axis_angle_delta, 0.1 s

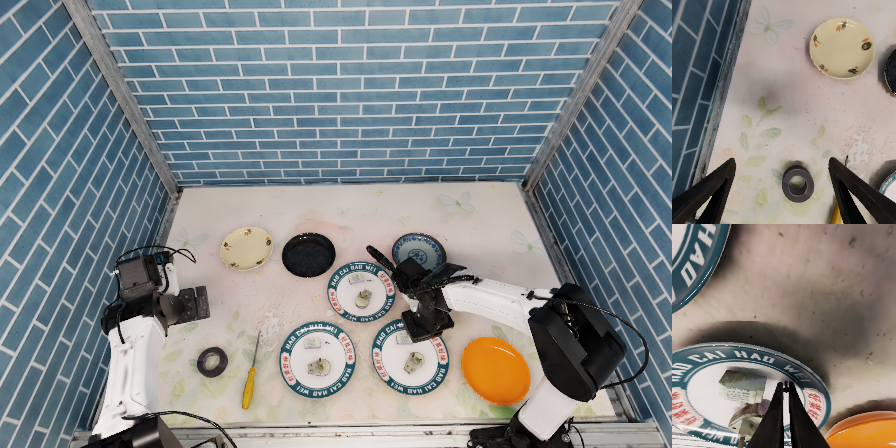R 242 -152 25, -2 -1 -100, 19 -98 0, 5. L 318 388 144, 49 7 -87, 13 -99 -1, 93. Camera -78 74 899, 61 -5 -79, -10 -99 -1

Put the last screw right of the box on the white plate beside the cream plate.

right position: 0.0 0.0 0.0; rotation: 0.18 -0.98 -0.11 0.2; gripper: 2.0
left position: 0.0 0.0 0.0
